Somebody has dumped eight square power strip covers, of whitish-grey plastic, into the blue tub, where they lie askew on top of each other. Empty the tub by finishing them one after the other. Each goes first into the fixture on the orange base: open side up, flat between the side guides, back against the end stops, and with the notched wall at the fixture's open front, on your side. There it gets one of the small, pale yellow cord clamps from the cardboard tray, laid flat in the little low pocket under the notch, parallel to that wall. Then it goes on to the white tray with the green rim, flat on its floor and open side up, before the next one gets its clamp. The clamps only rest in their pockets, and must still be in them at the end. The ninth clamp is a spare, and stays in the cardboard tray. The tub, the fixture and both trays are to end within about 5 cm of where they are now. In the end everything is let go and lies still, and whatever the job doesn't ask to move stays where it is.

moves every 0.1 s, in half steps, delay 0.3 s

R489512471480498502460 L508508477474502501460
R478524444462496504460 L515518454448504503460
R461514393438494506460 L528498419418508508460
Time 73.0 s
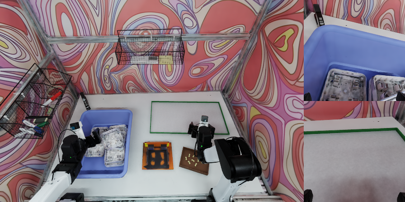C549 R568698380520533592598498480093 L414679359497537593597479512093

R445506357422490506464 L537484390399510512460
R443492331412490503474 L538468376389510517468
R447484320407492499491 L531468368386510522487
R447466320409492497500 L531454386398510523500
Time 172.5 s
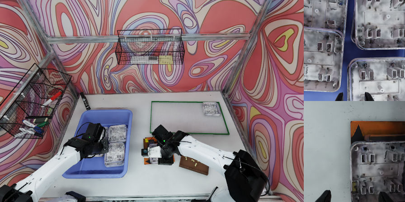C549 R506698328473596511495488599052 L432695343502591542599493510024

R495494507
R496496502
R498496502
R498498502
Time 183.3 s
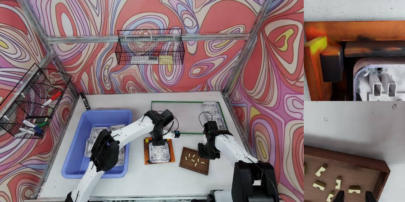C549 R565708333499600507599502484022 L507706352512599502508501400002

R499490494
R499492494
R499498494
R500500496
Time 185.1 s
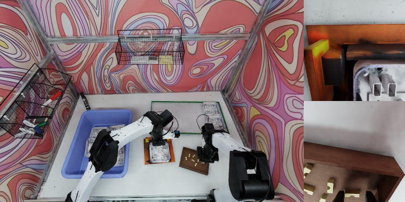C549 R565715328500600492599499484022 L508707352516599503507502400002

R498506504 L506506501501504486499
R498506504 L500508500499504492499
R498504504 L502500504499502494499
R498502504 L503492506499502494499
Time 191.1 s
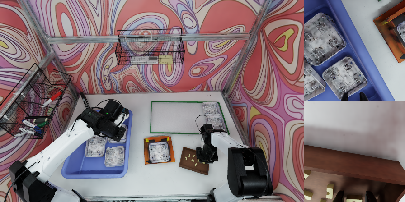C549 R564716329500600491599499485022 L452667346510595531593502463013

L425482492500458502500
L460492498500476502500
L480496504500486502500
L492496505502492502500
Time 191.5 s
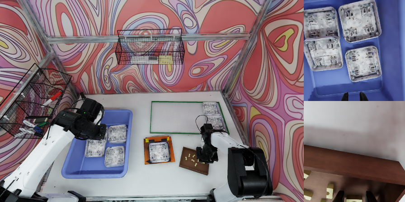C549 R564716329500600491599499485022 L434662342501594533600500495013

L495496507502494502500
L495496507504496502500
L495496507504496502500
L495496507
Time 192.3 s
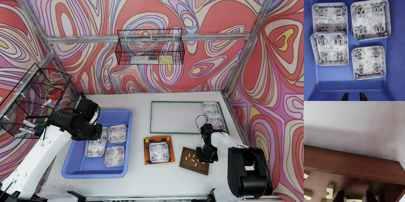C549 R564716329500600491599499485022 L432662342499595532600501500013

L500498504
hold
hold
hold
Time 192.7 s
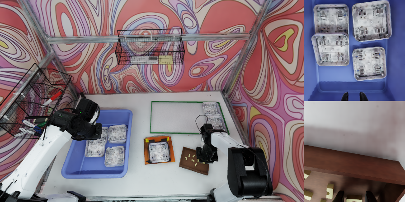C549 R564716329500600491599499485022 L432661343498594533600501501013

hold
hold
R500504498498500500500 L505512526516502496510
R499506494496500500500 L509526553531504493510
R499506494496500500493 L507568566541504492506
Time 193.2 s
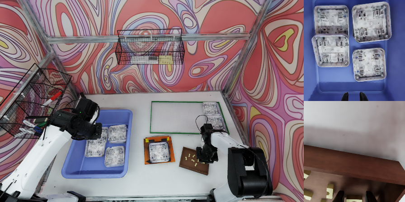C549 R564716329500600491599499485022 L432661343499594533600501501013

R499506494496500500493 L502598574547504491500
R500506496496500500490 L494624561544504494500
R500506496496500500494 L489630551540504496500
R500484504508502499495 L488614523522504500500
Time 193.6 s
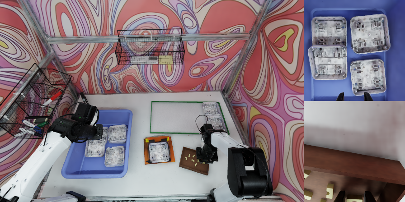C549 R564716328500600491599499485017 L431671348502589546600498501022

R501464512518502500495 L488602499508502501500
R490440519526506499495 L494556501
R476422525530508501505 L500530504
R436436519518504502500 L503508508
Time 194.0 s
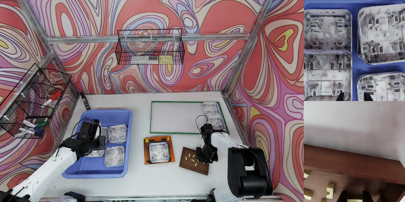C549 R564715328500600493599499485015 L428693348501585552600498502022

R399450518507498505500 L505508506
R365466516497492506500 L502512498
R353478513491492507500 L502514496
R344484510489488507500 L501514494
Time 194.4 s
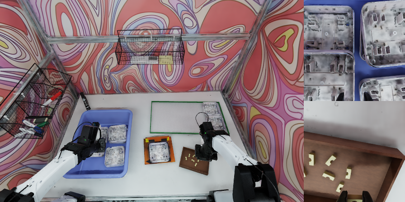C549 R556705331499600504599502486015 L427695349501584555600497502022

R344486508489488507500 L501512494
R348486509489486507500 L502508496
R354488511488486505500 L502506498
R396506509490488501500 L502506498
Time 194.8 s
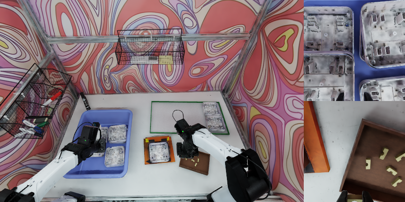C549 R531703332497600498600503498015 L427696349501584555600498501022

R432520507490492497500 L502504498
R472518501492496497500
R484508504
R488496503
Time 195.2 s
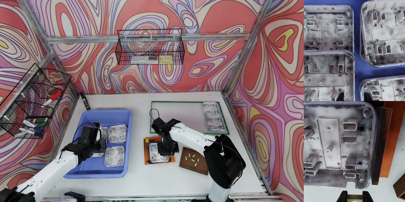C549 R513704333497600493600504507015 L427697349501584555600498501022

R486492505
R486492505
R486492505
R488494505
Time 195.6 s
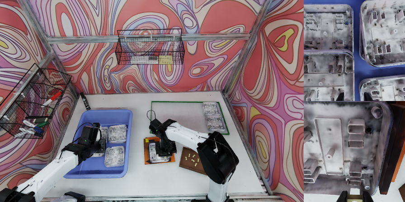C549 R512706333499599489600502507015 L427697349501584554600498501022

R494498503
hold
hold
hold
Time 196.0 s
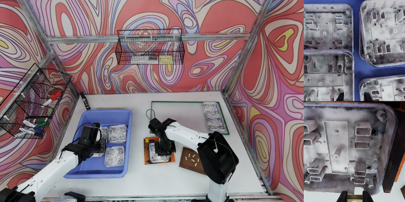C549 R511705334497599490600503508015 L427697349502584554600498501022

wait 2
R504508496496500496500
R509516489491500493500
R511520489491500491500
R509520489491500491500
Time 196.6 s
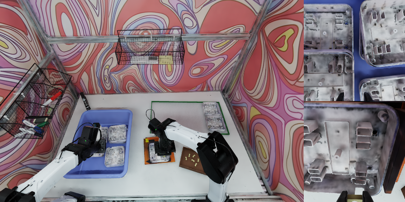C549 R511705334498599490600503508015 L427697349502584554600498501022

R507512493495500494500
R504504496
R504500498
R504500498
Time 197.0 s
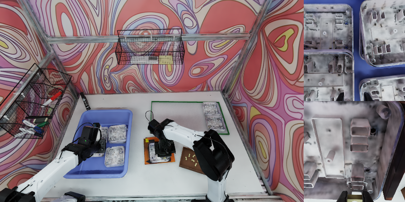C549 R512709332502599485600499508015 L427697349502584554600498501022

R504500498
R504500498
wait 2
R504500498
R504500496
R504500498
R504500498
R502500496
R502500496
R502498498
hold
R502498500500500500514
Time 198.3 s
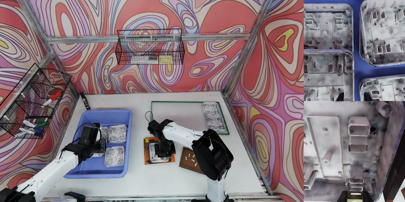C549 R512709332502599484600499507015 L427697349502584554600498501022

R500500500500500500505
hold
hold
R496478504507500505500
R493456509513500511500
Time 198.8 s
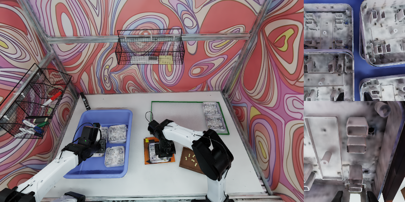C549 R512709332503599484600499507021 L427697349502584554600498501022

R489448509519482512500
R487450511525462509500
R489468507528432503532
R493482509534408499532
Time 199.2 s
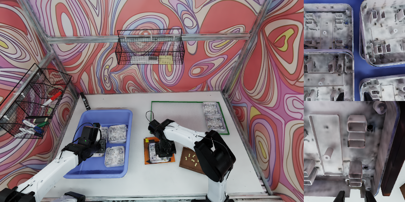C549 R512705332499599489600502508021 L427697349502584554600498501022

R491488513540392502516
R486484522545382507500
R481480528548378515500
R473478531548374521500
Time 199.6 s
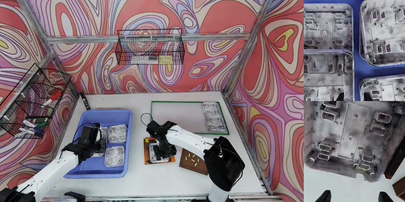C549 R511701329500600499590501544052 L427697349502584554600498501022

R469478531545374528500
R463478530544372534500
R461476528536380537500
R460474526532390539500
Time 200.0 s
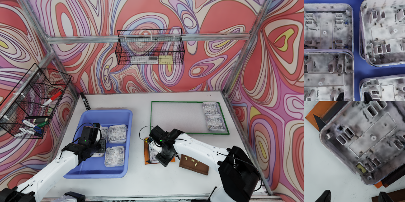C549 R512700327489599513551495586052 L427697349502584554600498501022

R460476522523420532500
R463480516518448522500
R469482513514470517500
R477486514509482513500
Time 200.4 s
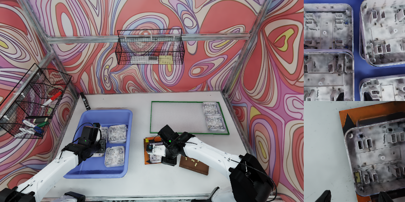C549 R511699328471595512510490599052 L427697349502584554600498501022

R482488516507490511500
R482488516507492511500
R486490516507496509500
R491492513505498506500
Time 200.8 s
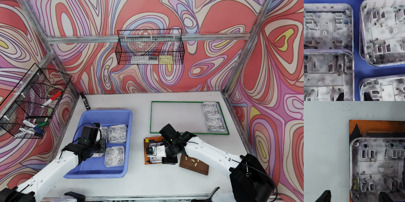C549 R509698328464593510494487599052 L427697349502584554600498501022

R495494509
R498496504
hold
hold
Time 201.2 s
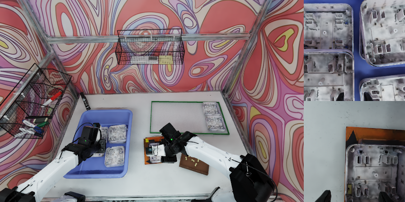C549 R507697330461591512492484598052 L427697349502584554600498501022

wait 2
R492516501494502505490 L500522502492500503500
R484536498487500507490 L500544504484500506500
R483558494479500506495 L498562504479500506500
R486576485474500503500 L497562510479500506500
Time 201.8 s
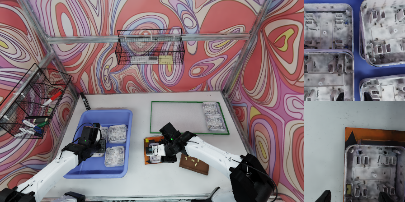C549 R507697330460591512492484598048 L427698349501584553600498501022

R496576478474500497500 L498544516486500505500
R504574476475500492500 L498528520490500503500
R510560477479502492500 L498514516496500502478
R512550479483502492500 L497514506494500503478
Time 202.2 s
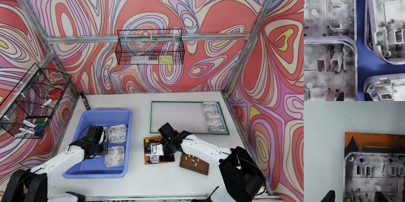C549 R504705330458591503492493599043 L427709347498592540600502501022

R512534481487502493460 L489514495494500505493
R510526481489502495460 L491514493492500503500
R510522483491502495480 L491514493492500503500
R509522491495502494500 L491512493492500503500
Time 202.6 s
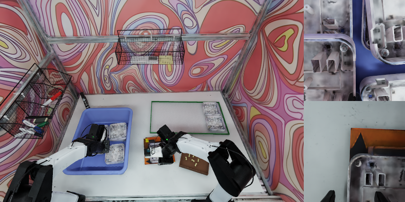C549 R504711329461592497491499600020 L428710350499591541600501501002

R509522491495502494500 L491512493492500503500
R509520491495502494500 L491514493492500503500
R509520489495502494498 L491512493492500503500
R509522485495502494498 L491512493492500503500
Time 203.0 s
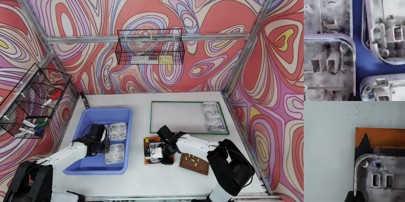C549 R505711328460592495491501600002 L428710350499591541600501501002

R510522483495502494498 L495492494500500502500
R510522481495502494498 L497470494508498499500
R512498481502504500498 L501440486510500499500
R512474479509504505498 L506414479514504499500
R516444478515506511498 L517382472504512502500
R514416482522508514498 L529362467491522507500
R530424519515526509498 L562352478485538510500
R546444554504542502498 L584362475483552512500
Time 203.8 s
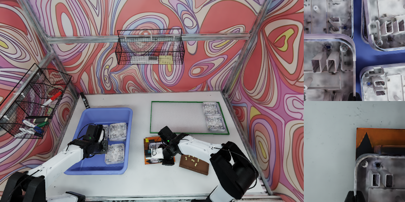C549 R505707327457590500492497600002 L428701346500590543600501499002

R564474596494560497498 L607414465478566518500
R571482627494572497498 L616458458474574525500
R572494635494574499498 L618488454473578531500
R574502635492576499498 L618490456475578533500
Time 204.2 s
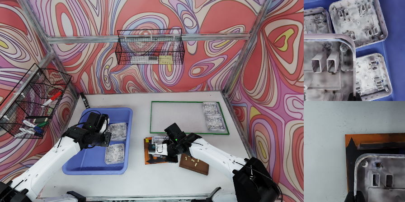C549 R510695334452587514509489599002 L443677347507591541597503475002

R574504635492576499498 L617486460481578532500
R575502639494578501498 L615482462483580534500
R575502639496578500498 L619486466492580535500
R576504637496578500498 L622490473497578534500
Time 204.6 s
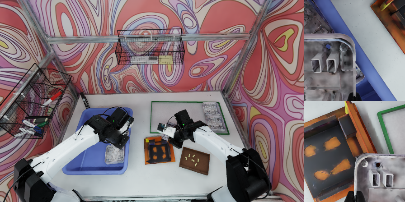C549 R522694356460588527546494589002 L465677341507597524577510437002

R578504635496580500498 L624518477503572530500
R580506633496580500498 L623544483506566523500
R581506628494582501498 L594568478504554516500
R585510624492582501498 L574578476499544510500
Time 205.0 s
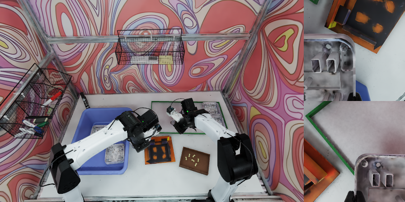C549 R533694378472589537575497566002 L490678336502598518543516411002

R585516622492582501498 L551566471496534504500
R584520618492580501498 L539560466492528503500
R580538614494574501498 L527548465490522503500
R573552609496568500498 L519538470492516503500
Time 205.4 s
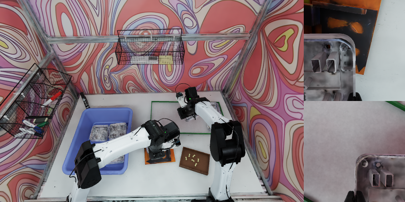C549 R544694401484588544594500533002 L503690331499599516519516403002

R554566575494546497498 L510526479494512503500
R533570545491528495498 L507520485496508502500
R517550512491514495498 L505514489496506502500
R511526505495510494498 L505512489496506502500
